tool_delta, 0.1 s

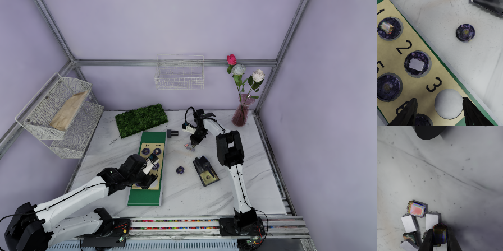R 34 881 586, -34 94 1, 53 18 83, 16. L -185 795 338, 35 83 43, 76 1 -65, 57. Camera 897, 0 77 63, 100 0 0

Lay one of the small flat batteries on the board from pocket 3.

R508496476499501500495 L500500500500500500501
